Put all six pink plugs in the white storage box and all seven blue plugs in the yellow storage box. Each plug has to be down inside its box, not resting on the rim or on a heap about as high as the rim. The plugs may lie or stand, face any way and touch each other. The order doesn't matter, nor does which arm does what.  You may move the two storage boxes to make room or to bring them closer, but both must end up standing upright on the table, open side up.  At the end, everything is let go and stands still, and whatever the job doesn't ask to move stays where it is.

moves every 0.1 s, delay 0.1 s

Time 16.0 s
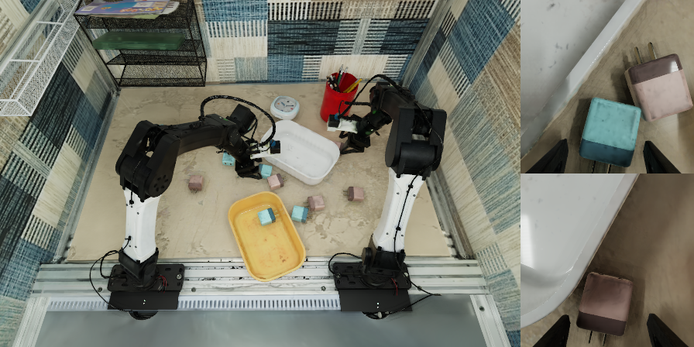C559 R564711399454588505511499599064 L496712377548588500501500400063

R499510498 L500508498
R500503500 L499504500
hold
hold
hold
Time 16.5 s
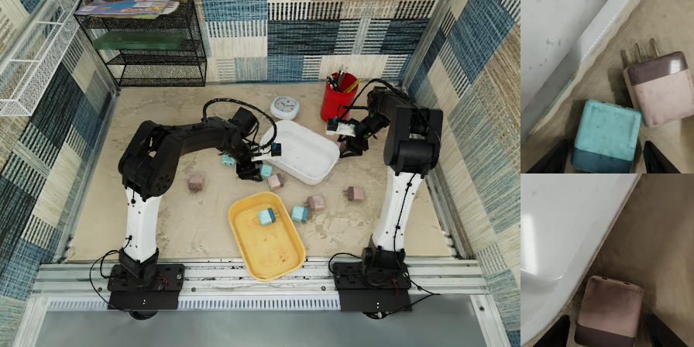C559 R563714399453588504510501599064 L496714376546589500501499400063

hold
R500500500500500500460 L500500500500500500460
R501500500500500500460 L500500500500500500460
R507488502497500500460 L491487487497499502460
R514476504494500501460 L482474474494498504460
R515453505492510497460 L485447471496491505460
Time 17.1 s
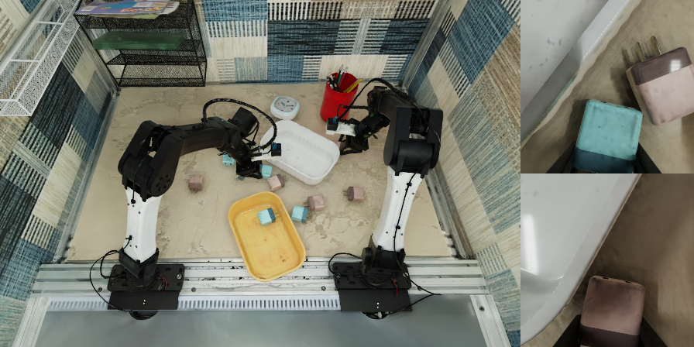C559 R564712400453588502510502599043 L495714374545589498502497400043

R513436499490519493460 L493421476499485504460
R500424491491528490490 L507416464503480503490
R490411490496533487490 L512425448503476503490
R469423489503533487490 L515443431502474502490
R454443489508533489490 L514459423501473500490
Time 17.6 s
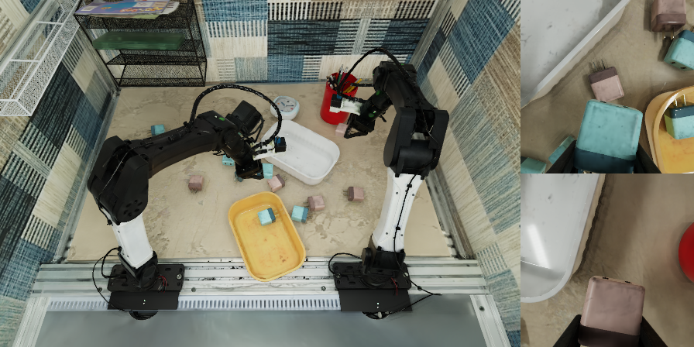C559 R562688402465593509537505593043 L499688356541591508519500402043

R448487482507529492490 L517474424502474496490
R449521482506525495490 L522480427504476491490
R465545487504517496490 L527500434504480487490
R478551494505511497490 L531516440504484483490
R491540505507507499490 L522539460503489488490
